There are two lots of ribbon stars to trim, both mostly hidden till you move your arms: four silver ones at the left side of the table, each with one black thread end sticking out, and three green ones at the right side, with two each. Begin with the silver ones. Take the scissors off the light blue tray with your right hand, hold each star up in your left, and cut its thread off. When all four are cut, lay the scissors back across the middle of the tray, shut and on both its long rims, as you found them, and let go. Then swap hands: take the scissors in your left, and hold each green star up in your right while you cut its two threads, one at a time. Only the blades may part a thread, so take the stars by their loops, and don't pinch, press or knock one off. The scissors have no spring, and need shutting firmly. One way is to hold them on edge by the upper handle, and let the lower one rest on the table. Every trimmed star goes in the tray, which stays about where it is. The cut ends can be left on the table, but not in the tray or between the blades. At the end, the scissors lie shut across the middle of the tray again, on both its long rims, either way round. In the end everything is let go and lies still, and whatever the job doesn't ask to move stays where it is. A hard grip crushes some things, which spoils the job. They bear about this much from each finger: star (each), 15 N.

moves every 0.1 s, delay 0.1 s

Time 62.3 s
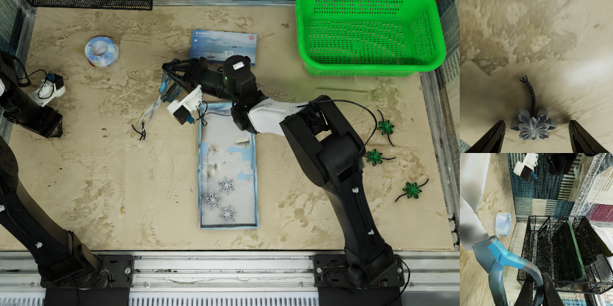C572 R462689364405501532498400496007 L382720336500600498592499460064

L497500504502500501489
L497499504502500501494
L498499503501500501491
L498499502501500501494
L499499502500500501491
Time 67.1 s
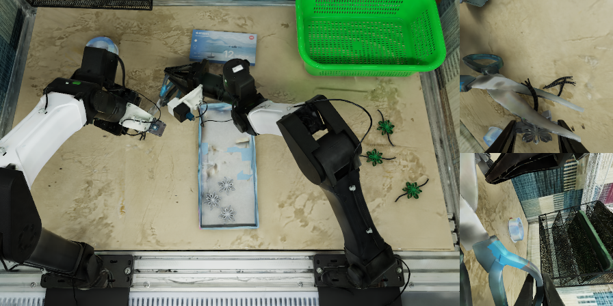C572 R462696364405505532505404527007 L443702341514594530461533414046

R505564491477501490494 L497501498
R507575488477500487494
R510589484474500483494
R513603480471500480494
R513601480472500480494
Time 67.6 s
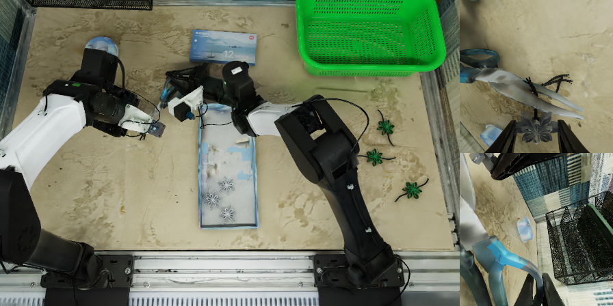C572 R462698364406507532505406534007 L442702340513595530461532414046

R513600480472500480494
R513600479472500480494 L495500502
R513600479472500480494 L489500505
R513600479472500480494 L480500509
R513600479472500480494 L475500512
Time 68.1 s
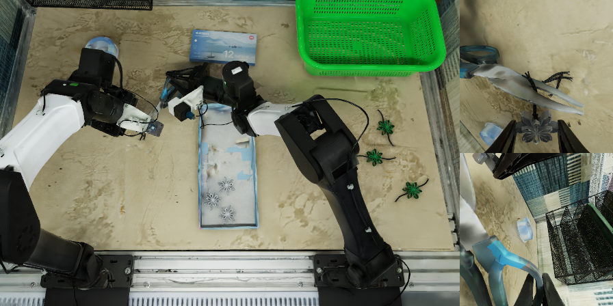C572 R462698364406507532505406534007 L437702342511595531463533413046

R513600479472500480494 L484500510500503499500
R513600479472500480494 L496501508499504498500
R513600479472500480494 L504504504498505498500
R513600479472500480494 L506504503498504498500
R513600479472500480494 L505504503498504498500
